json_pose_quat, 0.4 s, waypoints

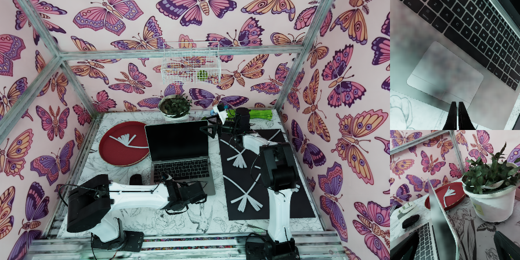R 496 -18 176, 20 97 -11, 91 -22 -34, 92. L 201 63 45, 51 2 -86, 64 -67 36, 3. Camera -102 -29 881, 62 6 -78, 8 -100 -2
{"right": {"position": [0.496, -0.018, 0.176], "rotation": [0.506, -0.649, -0.365, -0.435], "gripper": 0.092}, "left": {"position": [0.201, 0.063, 0.045], "rotation": [0.095, 0.881, 0.393, 0.246], "gripper": 0.003}}

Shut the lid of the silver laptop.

{"right": {"position": [0.488, -0.004, 0.182], "rotation": [0.504, -0.651, -0.360, -0.439]}, "left": {"position": [0.201, 0.069, 0.021], "rotation": [0.085, 0.879, 0.393, 0.257], "gripper": 0.000}}
